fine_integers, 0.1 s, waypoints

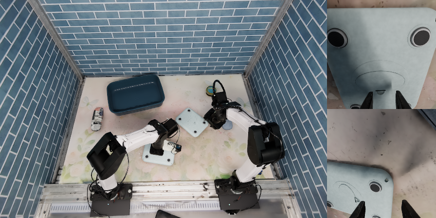R 338 -223 53, 20 19 -96, -71 -65 -27, 42. L 192 72 45, -2 4 -100, -98 20 2, 25. Camera -112 43 980, 51 -1 -86, -4 -100 -1
33780,-22291,5295,-26389,11574,-1526,4191,19242,7219,4482,-19791,24272,591,2528

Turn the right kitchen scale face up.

33808,-22318,5307,-26417,11546,-1473,4272,19710,6859,5530,-19779,24258,65,2496
